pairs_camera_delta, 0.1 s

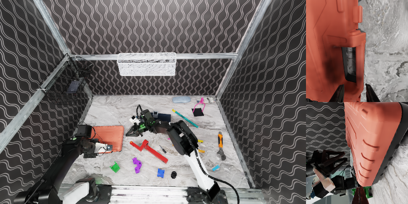R -169 218 866, -91 42 2, 28 57 77, 0. L -340 291 794, 2 43 90, 3 90 -44, 33. Camera 870, -3 -66 -75

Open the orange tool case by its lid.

R: position x=-5 y=+4 z=+4 rotation rx=-0.4 ry=-1.2 rz=+0.4 | L: position x=-1 y=+8 z=+0 rotation rx=-0.4 ry=-0.4 rz=+0.0 grip=-1
